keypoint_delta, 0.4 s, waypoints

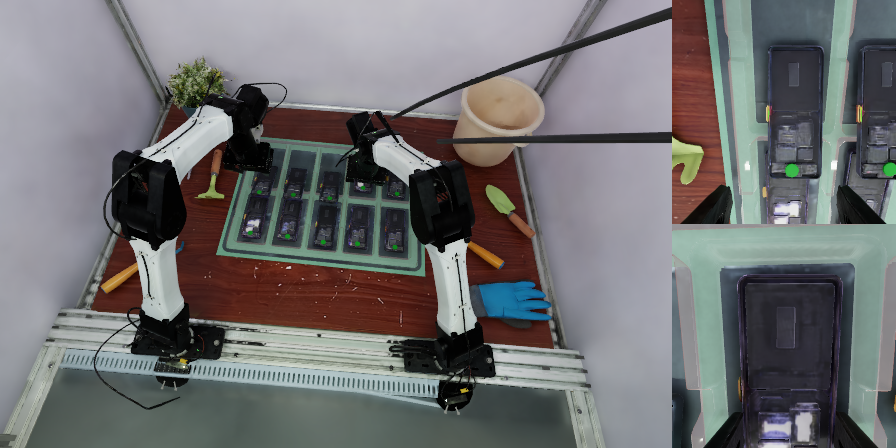R 96 850 618, 2 95 31, 99 2 -12, 52. L -199 762 576, 1 99 16, 100 1 -10, 63. Camera 872, 2 88 48, 100 -2 0

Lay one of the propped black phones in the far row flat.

R499502492507501501498498504 L499517514499498500508500501
